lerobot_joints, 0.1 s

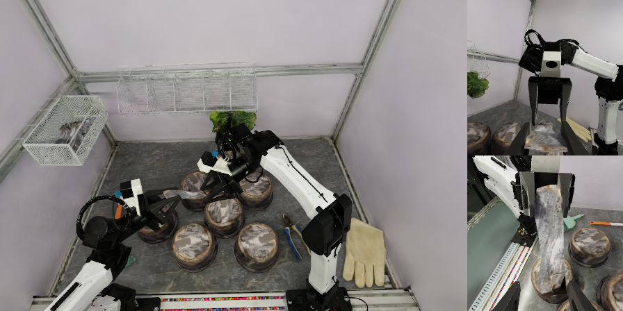R joints 33 106 113 -80 -63 -59, 233 25 310, -37 83 -42, 93 32 -19, 50. L joints -18 44 22 45 44 -29, 214 111 339, 40 -87 28, -91 -35 22, 32. Camera -135 -46 893, 66 -1 -76, -5 -100 -2
{"right_j1.pos": 32.7, "right_j2.pos": 106.1, "right_j3.pos": 112.8, "right_j4.pos": -80.0, "right_j5.pos": -63.0, "right_j6.pos": -59.3, "right_grip.pos": 54, "left_j1.pos": -18.3, "left_j2.pos": 44.2, "left_j3.pos": 22.1, "left_j4.pos": 45.5, "left_j5.pos": 43.9, "left_j6.pos": -28.7, "left_grip.pos": 35}

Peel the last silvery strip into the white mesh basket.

{"right_j1.pos": 32.6, "right_j2.pos": 105.5, "right_j3.pos": 112.8, "right_j4.pos": -79.4, "right_j5.pos": -64.0, "right_j6.pos": -59.1, "right_grip.pos": 54, "left_j1.pos": -9.9, "left_j2.pos": 43.0, "left_j3.pos": 20.6, "left_j4.pos": 47.8, "left_j5.pos": 53.5, "left_j6.pos": -34.2, "left_grip.pos": 0}
